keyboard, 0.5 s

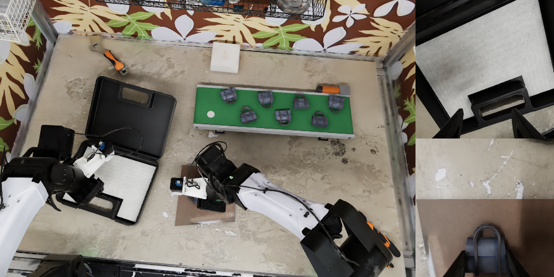R -5 850 167, -39 92 2, 8 1 100, 45. L -286 785 186, 12 98 14, 78 -1 -63, 55. Camera 875, 1 93 37, 100 -1 0

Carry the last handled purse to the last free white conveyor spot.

R> d2 r27 w24 e6 x10 L> x1
